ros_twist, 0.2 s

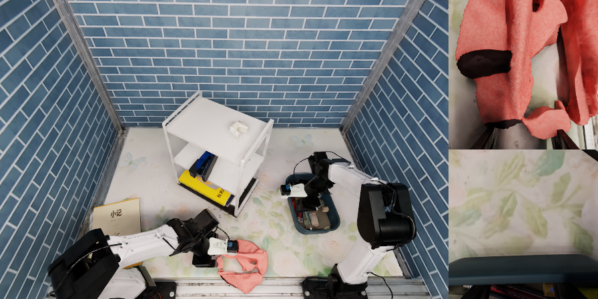R 301 -232 49, -3 37 -93, 100 6 -1, 63. L 114 78 25, -5 -46 -89, -99 10 0, 56. Camera -125 63 893, 64 -2 -77, -1 -100 1

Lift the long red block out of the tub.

right_twist: {linear: {x: -0.007, y: -0.003, z: -0.001}, angular: {x: -0.01, y: 0.04, z: -0.03}}
right_gripper: {position: 0.055}
left_twist: {linear: {x: 0.001, y: -0.002, z: 0.001}, angular: {x: 0.00, y: 0.00, z: 0.00}}
left_gripper: {position: 0.055}
